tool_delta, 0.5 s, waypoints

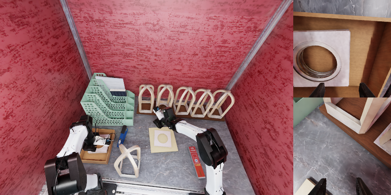R 104 811 531, -45 71 54, 78 2 63, 39. L -304 788 313, 1 100 0, 0 0 -100, 45. Camera 872, 2 72 69, 100 -3 0

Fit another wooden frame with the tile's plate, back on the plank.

R571511506465552519501 L500500500500500500501
